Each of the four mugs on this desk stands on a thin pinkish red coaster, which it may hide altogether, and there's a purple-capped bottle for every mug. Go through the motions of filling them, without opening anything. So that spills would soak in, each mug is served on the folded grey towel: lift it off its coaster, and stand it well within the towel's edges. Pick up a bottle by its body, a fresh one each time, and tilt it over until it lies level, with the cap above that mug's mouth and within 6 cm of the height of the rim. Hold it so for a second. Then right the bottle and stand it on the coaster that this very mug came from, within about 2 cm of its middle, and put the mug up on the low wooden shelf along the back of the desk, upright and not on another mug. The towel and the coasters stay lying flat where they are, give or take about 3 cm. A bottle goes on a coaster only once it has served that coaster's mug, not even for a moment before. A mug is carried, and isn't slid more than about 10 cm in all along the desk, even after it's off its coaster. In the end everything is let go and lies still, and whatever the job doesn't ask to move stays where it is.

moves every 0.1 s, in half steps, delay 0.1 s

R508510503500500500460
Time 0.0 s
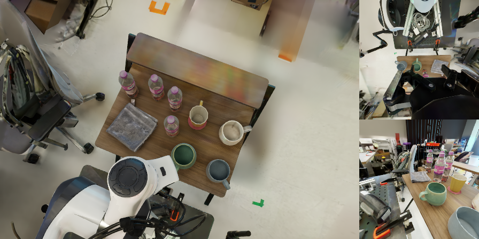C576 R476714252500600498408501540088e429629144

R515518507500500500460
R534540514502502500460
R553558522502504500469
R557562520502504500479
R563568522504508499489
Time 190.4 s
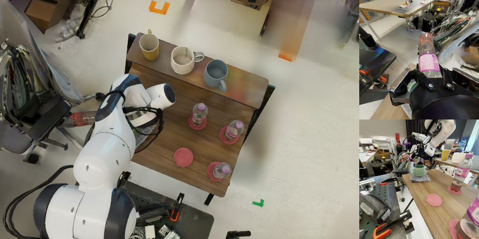C576 R424778320423564492489499599060e448660235

R501512472
R502508476
R502508478
R504506480
R502502486
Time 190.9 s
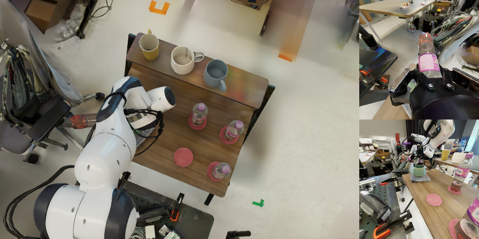C576 R423780318423563491489500599060e449660235

R501498492
R500494498
R500494502
R499496504
hold
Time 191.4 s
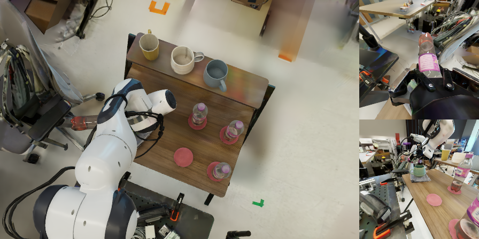C576 R424780316422562492490500599060e449659234

R500504500
R500506500
R500506500
R500504502
R500504502
R500504502
R500504502
R500504502
R500504502
R500504502
R500504502
R500504502
R500504502
hold
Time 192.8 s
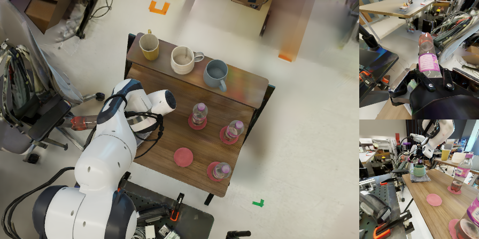C576 R424780315422562492490500599060e449658234

hold
hold
R501498504
R501498504
R501498504
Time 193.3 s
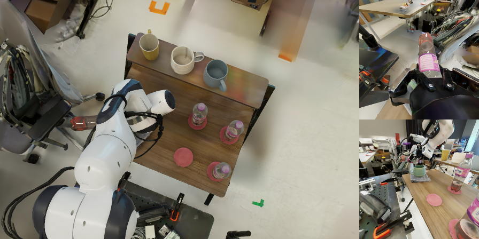C576 R423780315422563492490500599060e449659234

hold
hold
hold
hold
hold
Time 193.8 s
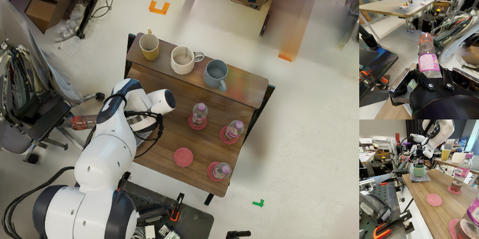C576 R423780316423563492490500599060e449658234

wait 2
R506494489
R512488480
R528472456500500490490
R542456434499500482490
R556442417502500466490
R557432409504500454490
R555428406506500446490
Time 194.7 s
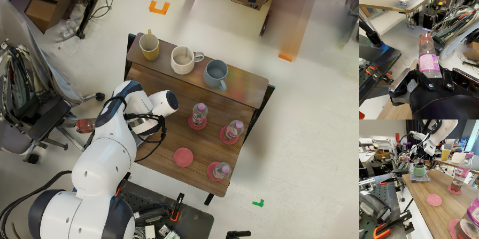C576 R431778312429570492490501599060e448654230

R550432405506500444490
R553440408506500444490
R557448409506500444490
R566456414506500444490
R572460417506500446490
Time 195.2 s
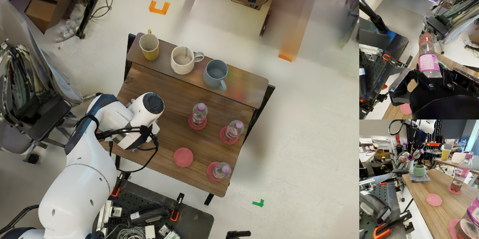C576 R442769302458590494490502599060e442638214

R579466425508498446490
R584470428507498448490
R587476434509498449490
R586482438509496451490
R559486452508496467490
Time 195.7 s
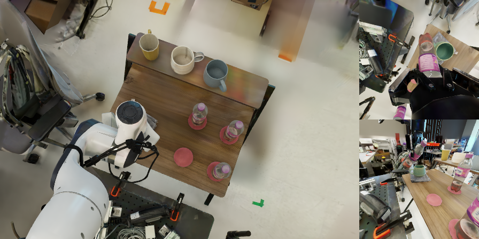C576 R460764293493600496491504600060e442631201

R559492456508496469490
R566494461508496467490
R559496466505494470490
R563500467505494470490
R568504470508494469490
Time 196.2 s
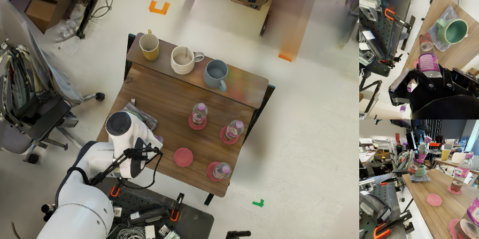C576 R474764288516599498492503600060e443629196

R558502472507494475490
R564510473507494473490
R569514476505494470490
R556514480505494474490
R560524482505494472490
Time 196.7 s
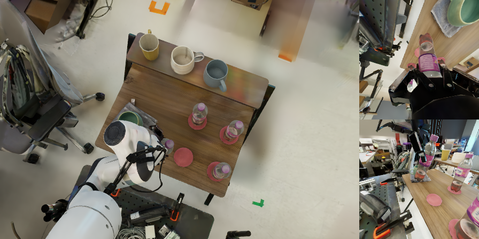C576 R488765286536593501492502600060e444630197

R566530485506494469490
R569536488504494466490
R565538489504494468490
R541530495502494478490
R534528504501494482490
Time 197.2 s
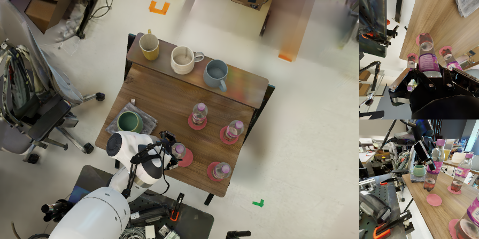C576 R502770283554584504493500600060e445632202

R527526509501492484490
R527524509501492486490
R517520505499492492490
R511522504499492496490
R505520505498492498490
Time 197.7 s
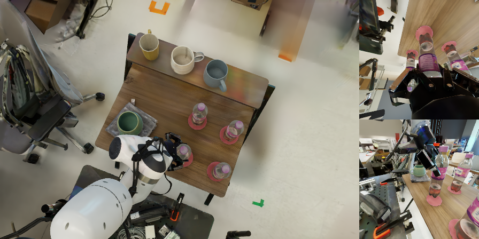C576 R507774283562578505493499600060e443635208

R504520503498492498490
R502522502498492498490
R500520502498492498490
R498520502498492500490
R498520502498492500490
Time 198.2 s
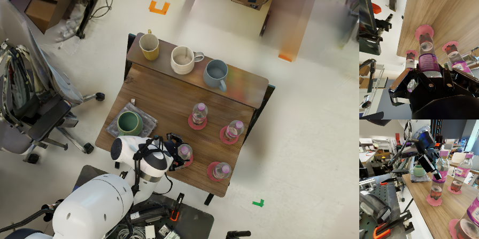C576 R508777283563577505493499600060e443637212

R498516502498492502490
R498510500498494502490
R496506499498494502490
R496504499498494502490
R496504499498492502490
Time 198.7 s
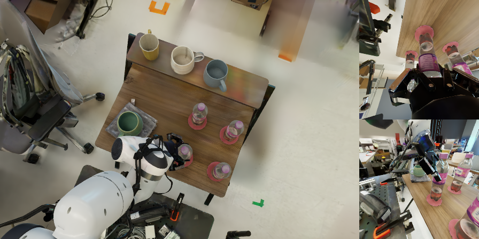C576 R508779283564577505493499600060e442638214

R494504499498492502490
R496504497498494502490
R497502495
R497500495
R497500495
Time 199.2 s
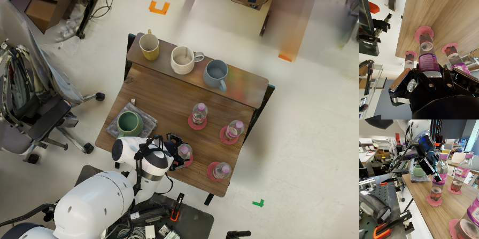C576 R508779284563577507491499600060e442638214

R497500495
R499500494
R499500494
R499500496
hold
hold
